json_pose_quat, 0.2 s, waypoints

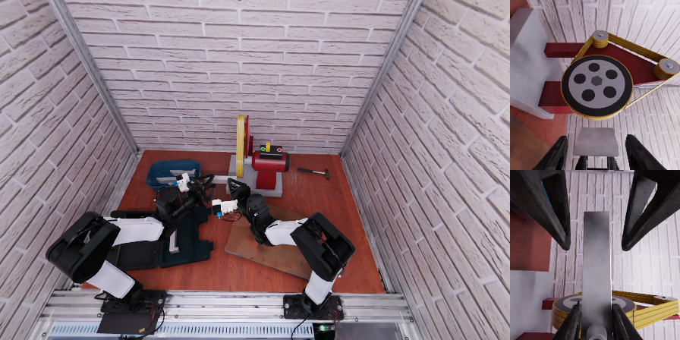R 372 0 207, 83 56 -1, 0 2 100, 27. L 377 75 206, 79 -61 -2, 2 -1 100, 54. Camera -132 -80 887, 65 -1 -76, 2 -100 3
{"right": {"position": [0.372, 0.000, 0.207], "rotation": [0.334, 0.325, 0.632, 0.619], "gripper": 0.027}, "left": {"position": [0.377, 0.075, 0.206], "rotation": [0.630, 0.640, 0.316, 0.307], "gripper": 0.054}}

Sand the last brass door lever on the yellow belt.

{"right": {"position": [0.374, 0.000, 0.216], "rotation": [0.326, 0.331, 0.626, 0.626], "gripper": 0.000}, "left": {"position": [0.377, 0.076, 0.216], "rotation": [0.639, 0.630, 0.311, 0.313], "gripper": 0.053}}
